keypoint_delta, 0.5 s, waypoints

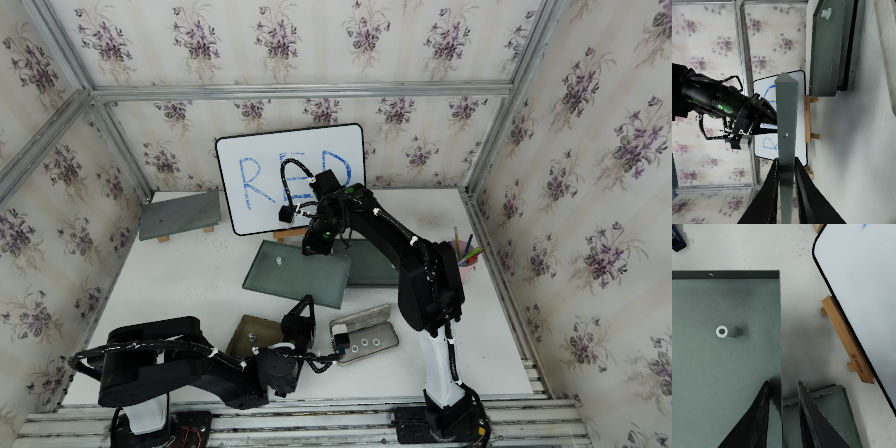R -72 708 528, -50 86 12, 23 0 97, 25. L -62 717 377, 23 1 97, -2 100 -1, 12. Camera 863, 0 76 65, 100 0 0

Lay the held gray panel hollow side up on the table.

R501502500496498492496499501 L500500500498488501498513500
